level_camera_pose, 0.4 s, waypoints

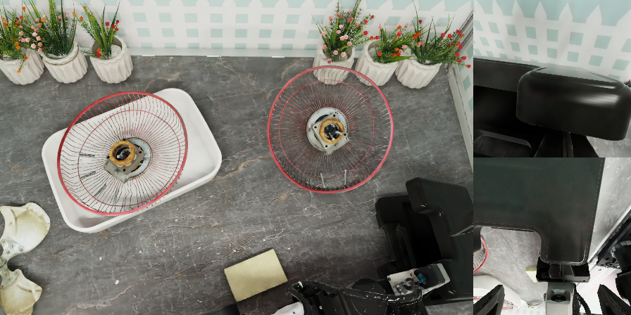R 386 681 145, -30 95 -1, 18 5 -98, 91. L 374 776 132, 96 5 26, 26 0 -97, 0. Camera 867, 2 90 43, 100 -2 0
R596670286470595499518505402091 L594694283596505526526500403000

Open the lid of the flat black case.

R593669291495600499541501409092
